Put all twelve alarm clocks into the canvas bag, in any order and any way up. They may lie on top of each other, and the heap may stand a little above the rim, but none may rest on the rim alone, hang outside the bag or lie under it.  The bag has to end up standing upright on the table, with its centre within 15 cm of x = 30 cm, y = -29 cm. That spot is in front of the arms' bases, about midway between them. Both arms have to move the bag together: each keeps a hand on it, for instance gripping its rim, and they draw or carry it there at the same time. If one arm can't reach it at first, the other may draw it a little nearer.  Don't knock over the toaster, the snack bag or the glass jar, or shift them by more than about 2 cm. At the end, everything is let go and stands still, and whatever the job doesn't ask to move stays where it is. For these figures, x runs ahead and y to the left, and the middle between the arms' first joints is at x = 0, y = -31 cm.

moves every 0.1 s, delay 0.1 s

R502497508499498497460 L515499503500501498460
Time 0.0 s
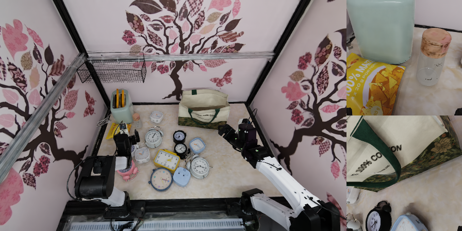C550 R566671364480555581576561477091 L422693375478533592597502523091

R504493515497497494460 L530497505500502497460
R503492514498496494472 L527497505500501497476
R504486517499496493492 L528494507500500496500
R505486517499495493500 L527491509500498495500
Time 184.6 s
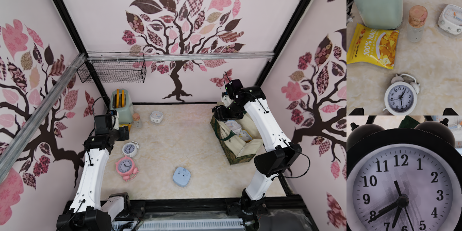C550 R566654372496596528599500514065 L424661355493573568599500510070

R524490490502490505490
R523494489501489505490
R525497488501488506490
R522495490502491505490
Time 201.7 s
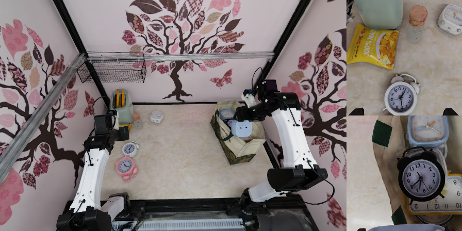C550 R579643365485589543599511512069 L424661355493573568599500510070

R522497516524484498490
R520498514523486498490
R519500512523487498490
R513500510524487497490
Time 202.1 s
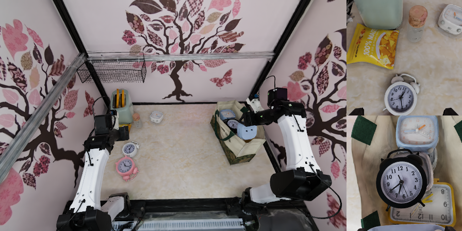C550 R589650366479585549597510523069 L424661355493573568599500510070

R511503506522488497490
R507492508520490497490
R504488511519492497490
R502489511517494498490
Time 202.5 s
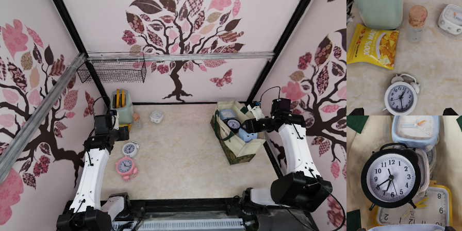C550 R592658365475581554595508531069 L424661355493573568599500510070

R501494507515496498490
R502493507514497498490
R503489508514497498490
R504487509513497498490
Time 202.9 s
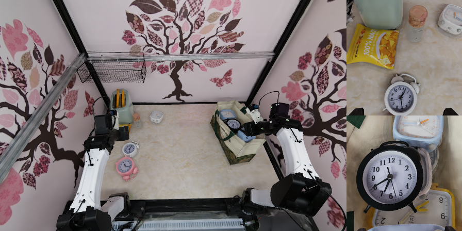C550 R592663365474579556594507534069 L424661355493573568599500510070

R504486508513497498490
R503488507512498498490
R502488506512498498490
R502486506512498499490
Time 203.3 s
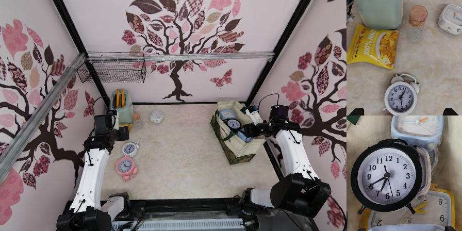C550 R593665365474578557594506535069 L424661355493573568599500510070

R502486507510498499490
R502487508509498499490
R502487508509498499490
R502487508509498499490
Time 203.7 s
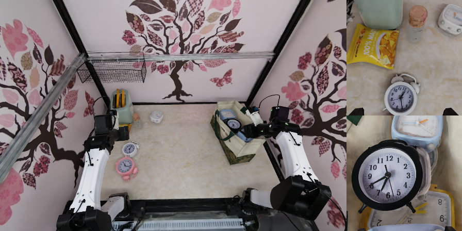C550 R593665365474577558594505535069 L424661355493573568599500510070

R502487508509498499490
R502486508509498499490
R502487508509498499490
R501488507507498499490
R500491503505499499490
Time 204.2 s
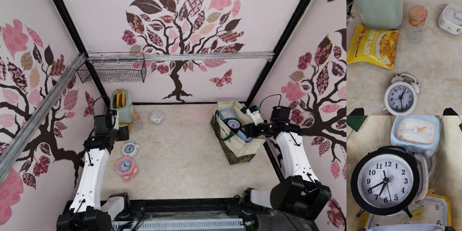C550 R593663366473574562593503537069 L424661355493573568599500510070

R500494500
R500497499
hold
R500502499
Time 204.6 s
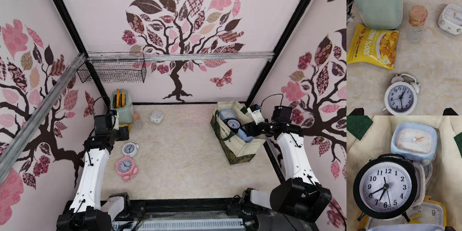C550 R593661367473571565593501538069 L424661355493573568599500510070

R500503499
R500503499
R500502499
R500502499
R500502499
R500502499
R500502499
R500502499
R500502499
R500502499
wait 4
R501504500
R501506500
R500507501
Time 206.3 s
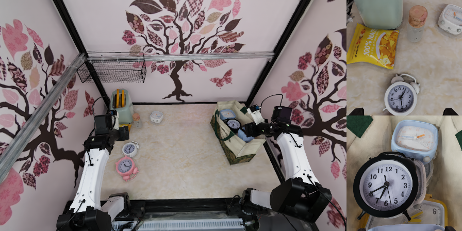C550 R593662366473572564593502538069 L424661355493573568599500510070

R501505502
R502504504
R501505503
R500500500500500500490
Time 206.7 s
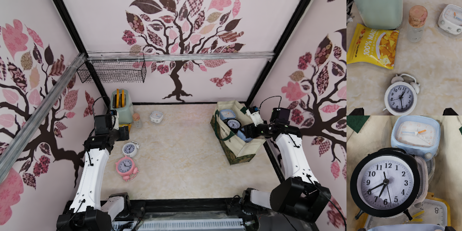C550 R593664366473572564593502538069 L424661355493573568599500510070

R500500500500500500490
hold
hold
R500500500500500500514
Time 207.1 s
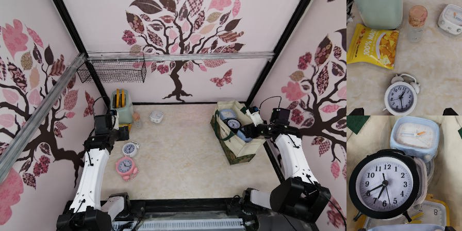C550 R593664367473572564593501538069 L424661355493573568599500510070

R500500500500500500514
R500500500500500500512
hold
hold
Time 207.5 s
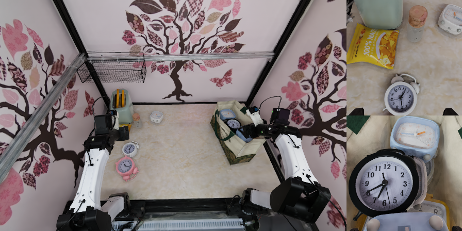C550 R593664367473572564593501538081 L424661355493573568599500510070

hold
R500492499499500500463
R500485499499501500463
R500478499499501500479 L515502504501504498478
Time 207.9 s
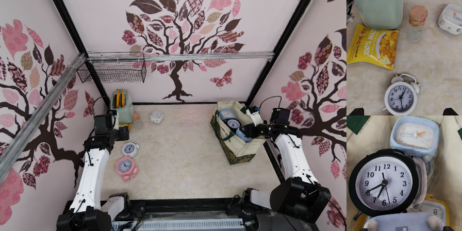C550 R593663367473571565593501537056 L424661355493573568599500510070

R500479498 L529505508501508497478
R503479499498503500500 L541507512501511495488
R506481498497504500500 L544509514501511494500
R508483497497506500500 L543510515501510493500
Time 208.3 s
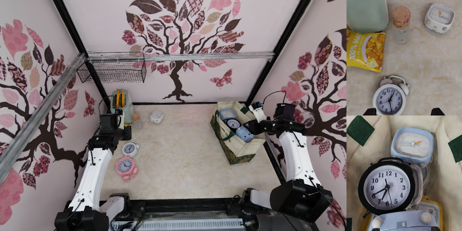C550 R593656367474571565593500536045 L433662357500572569600498501049

R509483497497507500500 L543509515501510493500
R510484497497508500500 L544508516502510492500
R511483497497508500500 L545508516502510492500
R509489498497506500500 L532506512502507494500
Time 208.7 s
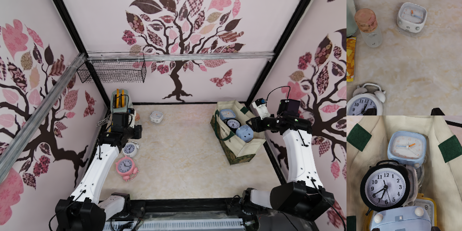C550 R594650366478572565595500532045 L445664361511572569599494491049

R510494498497507500500 L533506512502507494500
R512497497497508500500 L536506513502508494500
R514497498498510500500 L544507514502510493500
R512495499499508500500 L534506511501508494500
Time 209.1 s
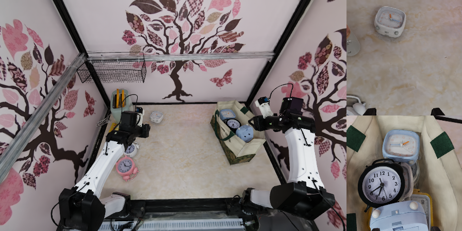C550 R597648365482574565597501526045 L457666365521570568597489480049

R512494500499508500500 L533503511502508494500
R513492499500508499500 L536502513502508493500
R514491499500509499500 L544503515503510493500
R512494499500507499500 L536500512502508493500
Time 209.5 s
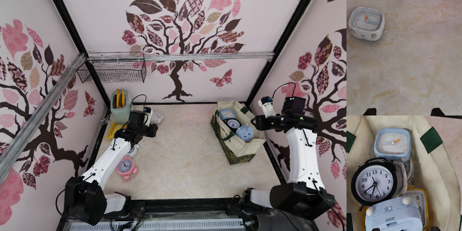C550 R600647364486575565598502519045 L467670368530569565595485472049

R512494499499508499500 L536495514504508493500
R513495499499509499500 L540491515505509492500
R514495498500510499500 L547493518505510491500
R512497499500508499500 L538495513504509493500
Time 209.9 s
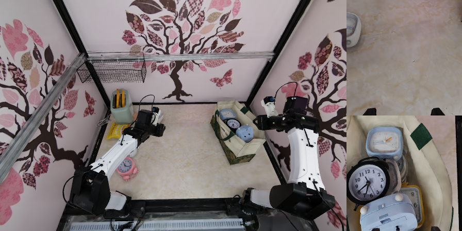C550 R602646363491576564599501512045 L478672371539568562591481464049

R512497499500508499500 L537495513504509493500
R513497498500509498500 L539494514504509492500
R515496497500510498500 L547494517505511491500
R512496498500508498500 L539495512504509493500
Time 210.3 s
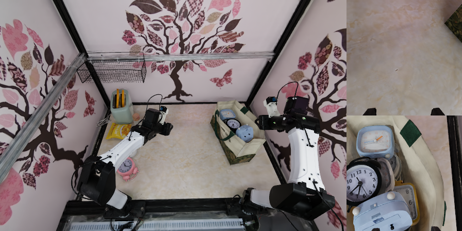C550 R605647363496577564600501505045 L489674374547565559587478455049

R512498497500508499500 L538495511504509493500
R513499497500508499500 L541494512504510492500
R515502496500510499500 L549495515504511491500
R512501497500508499500 L538497510503509493500
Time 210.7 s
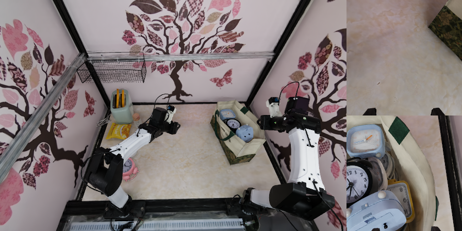C550 R607647362501578563600501498045 L500676378555562556581475447049

R511503497500508499500 L538497509503509493500
R512502497500509498500 L540496510503510492500
R514504497500510498500 L549497514504512491500
R513501498501508498500 L539498509503510493500
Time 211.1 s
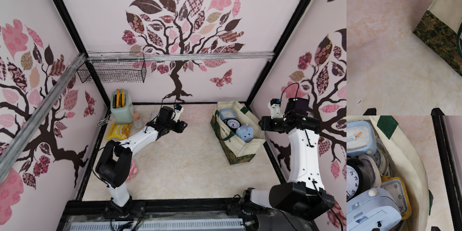C550 R610649361505580560600501491045 L511677381563558551575472440049

R513504499502508498500 L538499507503510493500
R514508499502508498500 L540498508503510492500
R514513499502508499500 L548498512504512491500
R512508501503507498500 L539499507503510493500
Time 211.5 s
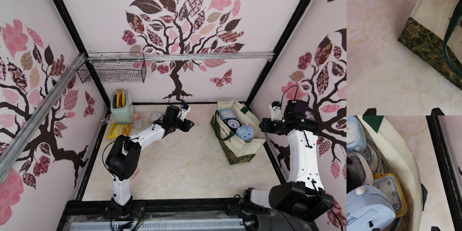C550 R612653359509581558599501484045 L522679384570554546568469433049

R512507502503507498500 L539501505502510493500
R513507503504507498500 L540500506502511492500
R514509502503508498500 L545500509503512492500
R513506502503507498500 L537502505502510493500
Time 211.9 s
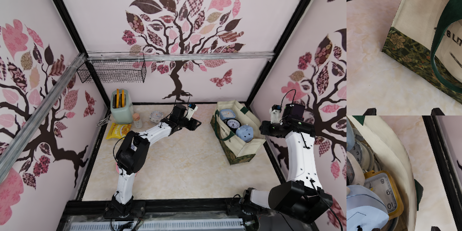C550 R614659359511582556598501479045 L533681387577549541560467427049

R510499503504505497500 L532503502502509494500
R508495504504503497500 L528501502502508494500
R507494503504502497500 L528499504502508494500
R506494503504502498500 L525500502502507495500
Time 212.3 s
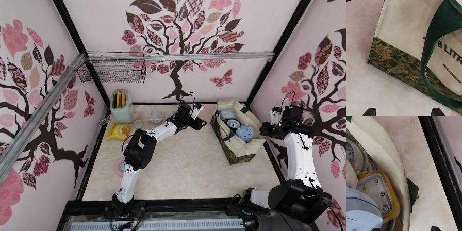C550 R616661359513582555597501475045 L542682389582546535553465422049

R505494502503502498500 L522501500501507496500
R505495502503502498500 L518502500501506496500
R504496502503501498500 L517502500501505497500
R503497501 L515504500501505497500
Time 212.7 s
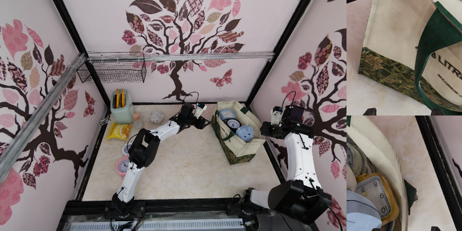C550 R616660359515581557597501474045 L547682390585543532548465420049

R502498501 L515503500501505497500
L516503500501505497500
L513503500501504497500
L510502499501503498500
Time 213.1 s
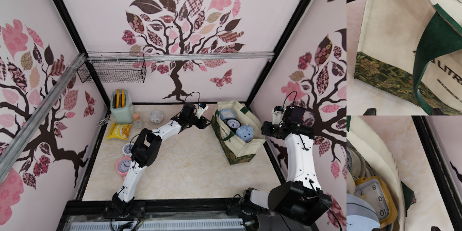C550 R617659359516580558596500474045 L549683391586541530546464419049

L507502498500503498500
L507501498500503498500
L507501498500503498500
L506501499
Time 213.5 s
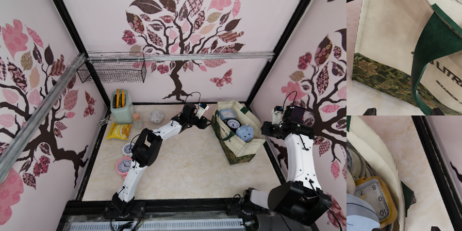C550 R617659359516580558596500474045 L550683391586541529545464418049

L505502499
L504502499
L502500499
hold
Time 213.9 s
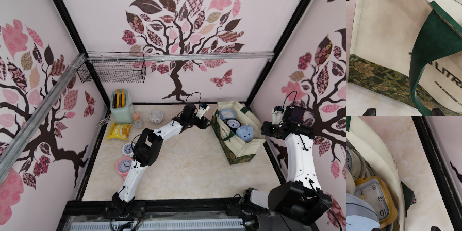C550 R617659359516580558596500474045 L551684390587540528543464417049

L500498500
hold
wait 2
R500511500 L509502503
R500519499500501500500 L517504505
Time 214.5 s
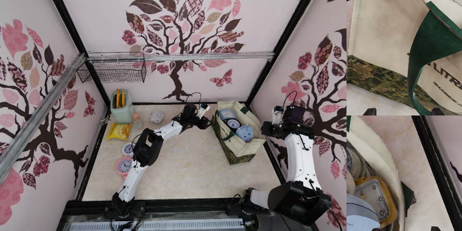C550 R617659359516580558596500474045 L552683390588539527542464417049

R499523499 L521506505
R500519499 L518513503498500503500
R500510501502501499500 L512516503497499504500
R500507502503501499500 L508516505497498504500
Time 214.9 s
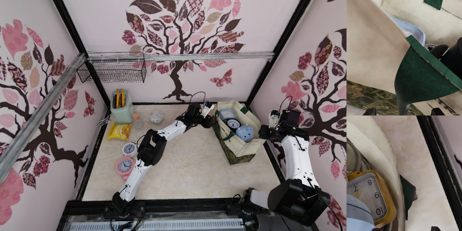C550 R617667359515582555596500473045 L559682392590536526539465415049

R500507501503501499500 L506516504497498504500
R499508501 L506514503497498504500
R499506500 L505512501497498503500
R499504501 L507512499498499503500
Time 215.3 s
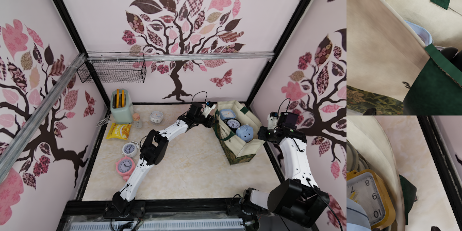C550 R617670359516581556596500473045 L561684394589537527540465416049

R499506500 L509512498498499503500
R498505499500501500485 L507511497498500502482
R498503498500501500485 L505510495499500502482
R497503496499501500484 L504509494498500502482
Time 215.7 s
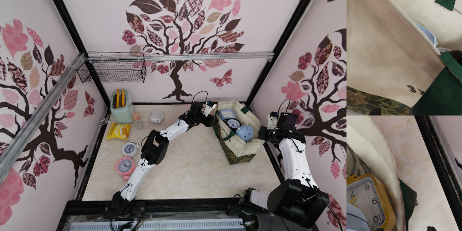C550 R617670360516579559596500473035 L562684395589538527541465416036

R497504496499501501491 L501509496499500502491
R497504496498501501495 L500509497499499502495
R497504496 L499509498
R497504496 L499509498
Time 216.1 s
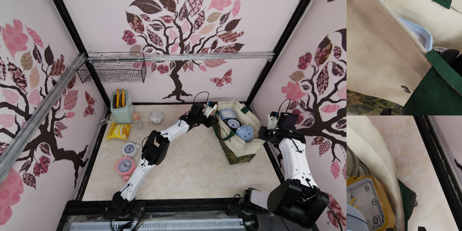C550 R618670360517579559596500472023 L563684394589538526540464416023

R497504495 L499508499
R497504496498500501478 L499505499499499502478
R497504496498500500478 L499502500500500501478
R498505496498499500492 L498502503500498501492
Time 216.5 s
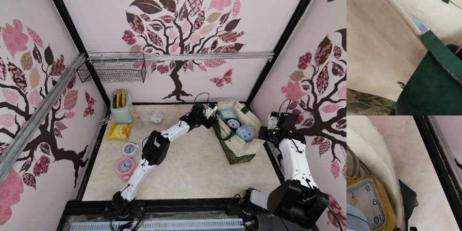C550 R617670360517579559596502471008 L564686393589539525540464416008

R499505496498498499495 L497502503499499501493
R499505496497498499495 L497502502499499501493
R499505496497498499495 L497503503
R499505496497498499495 L497503502
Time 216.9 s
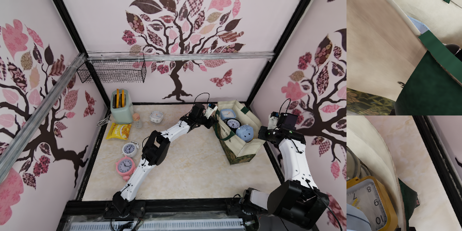C550 R617670360517579559595502470007 L564686393589539526540465415008

R499505496497498499495 L497503502
R499505496497498499495 L497502502
R499505496497498499495 L497503503
R499504496497498499495 L497503502
R499504496497498499495 L497503502
R499505496497498499495 L497502502
R499504496497498499495 L497503502
R500498497497498499495 L497496503
R500492497498498499495 L497490502
R500483498498498498495 L497483502
R500476498498498498495 L497475502
R500468498498498498495 L497467503
R501462499500498497495 L498460504
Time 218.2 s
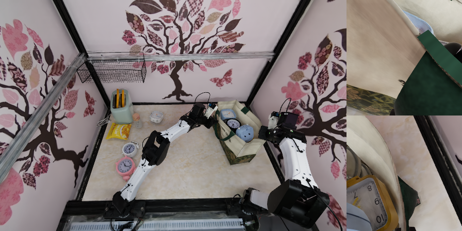C550 R617669359516581557595503469007 L564686392587542525541464416008

R500460501502497497495 L500454504502499497493
R500459504504496497495 L500450507504499495493
R500463507506496496495 L499451511506499493493
R500466510508496496495 L499452514509498492493
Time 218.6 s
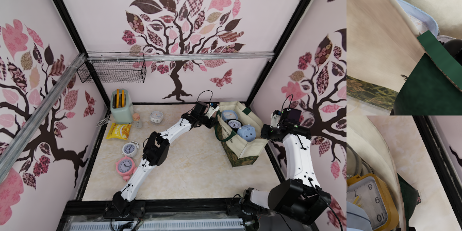C550 R618665356517585550594501467006 L564685389585549521543460419008

R500469511509495497495 L500453516510498491493
R500469512509495497495 L500453516511498490493
R500469512509495497495 L500453516511498490493
R499470512509495496495 L500453517511498490493
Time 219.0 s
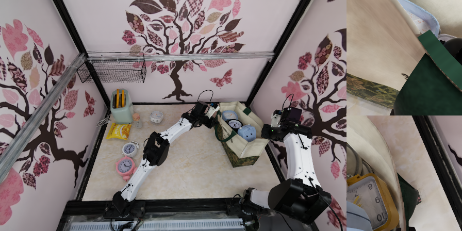C550 R618664356517585550594500467006 L564685388584550520543460419008

R500471512510495496495 L500454516511498490493
R500475512510496497495 L500455516512498490493
R500479511509496497495 L500458516511498491493
R499484510508497498495 L500461515511499491493
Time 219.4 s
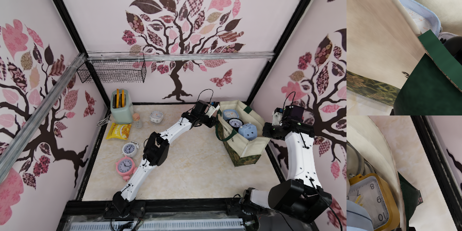C550 R618661356517584551595499469006 L564683389585549520543459419008

R499487508507498499495 L499465513510499492493
R500491506505498499495 L499472510508499493493
R500495502503499498495 L500478505505500495493
R500496500 L500481503504500495493
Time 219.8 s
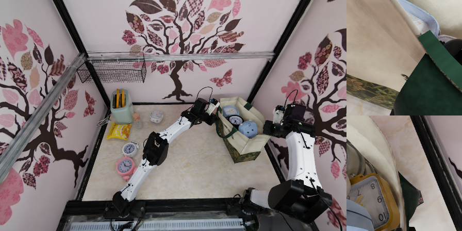C550 R617658359516582556596501470006 L564678392586545524543462418008

R501497500 L500481503504500496493
R501497500 L500482503504500496493
R501497499 L499483502503500496493
R497498499 L495483501503500496493
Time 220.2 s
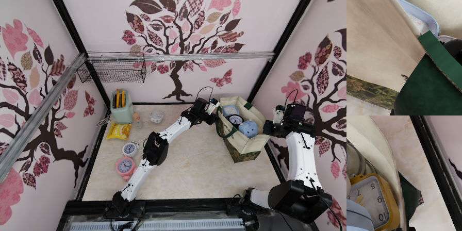C550 R617658359516581556596501471006 L564678392586544525543463418008

R493498498 L491484499503500497493
R483500496500499499495 L480486495502499497493
R475502494499498499495 L470487492
R466505491 L461486489502498498493
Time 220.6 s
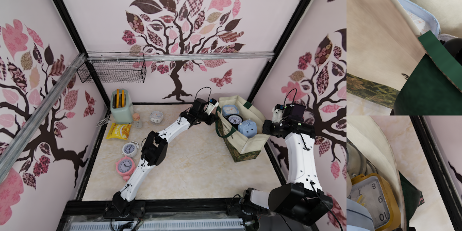C550 R615656359517580558596499472007 L562678391587543526543462418008

R461507490499499502495 L457485488503498498493
R468508490 L464486490503499497493
R468509489498500502495 L465487489503499497493
R467509488497500501495 L463490487502499497493
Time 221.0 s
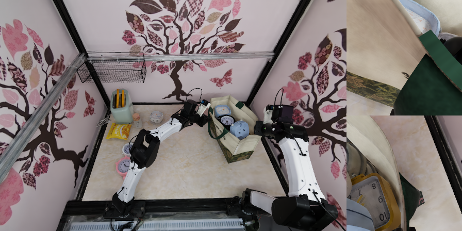C550 R604655358515579560597500476007 L549676389585543529546464419008

R471511488496500500495 L466494486
R468512487496500500495 L464494485500499498493
R467512487496500500495 L462494485
R472512487496500499495 L466496484
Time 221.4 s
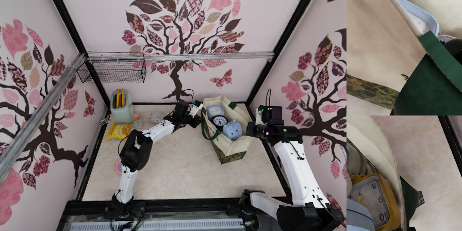C550 R593655356513578561598501479007 L538675386585542532548465419008

R470513486495500500495 L465496483499500498493
R469513485495500499495 L464497482499499498493
R473513485495501497495 L468500482
R472513484495501498495 L466499481
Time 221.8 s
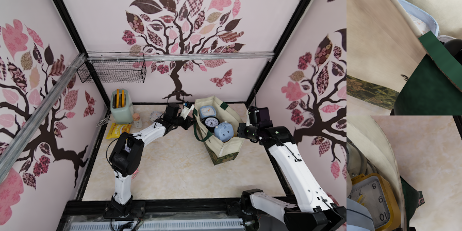C550 R582654355510578562598502482007 L526674383584542535550466421008

R471513484495501497495 L465500481498500498493
R475513485494501496495 L469502480497500498493
R473514485494501496495 L467503480497499498493
R472513486494500495495 L465505480496499498493
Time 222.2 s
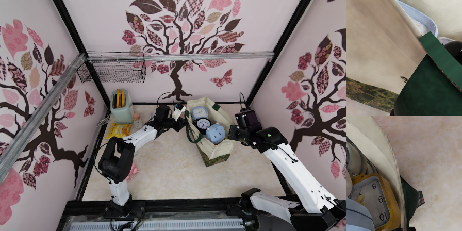C550 R571654352506577563599505484007 L514672379583540538552468421008

R476513488493500494495 L470507481495499498493
R475513488493500494495 L468507481495499498493
R473513487494500493495 L466507480495500498493
R477513486494501492495 L471509480494500499493
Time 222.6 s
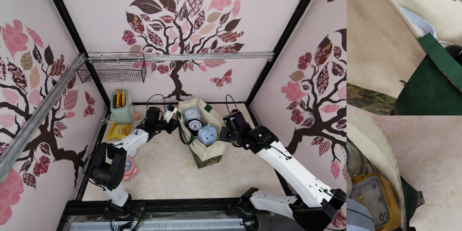C550 R560655350503577563599507487007 L503671376582539541554468422008

R476514486494501492495 L469510479494500499493
R475515485494501491495 L467513477493500499493
R483516485494501491495 L476514478493501499493
R486517486494502491495 L478515479492501500493
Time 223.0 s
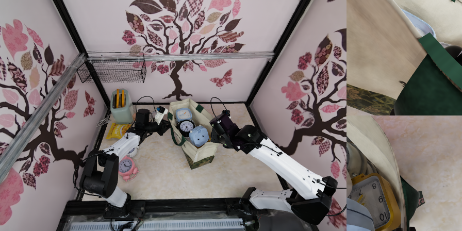C550 R548654349501577564599507490007 L491670373581537544556469423008

R489517486494502491495 L482514480492502499493
R492519486493502491495 L486517481493502499493
R495522487494502491495 L489520482493502499493
R503525488494503491495 L497522484493503499493
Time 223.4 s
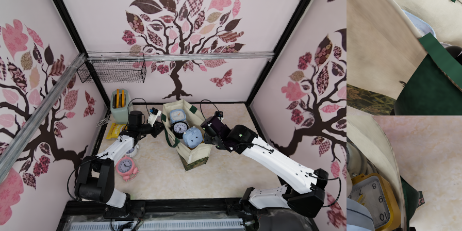C550 R541654347499577564599507492007 L483670371580538546558469425008

R507526489494503491495 L502523486493503499493
R509533490494503491495 L504529488493503499493
R509540490495503491495 L505536488494503499493
R510536491495503491495 L506532490494503499493
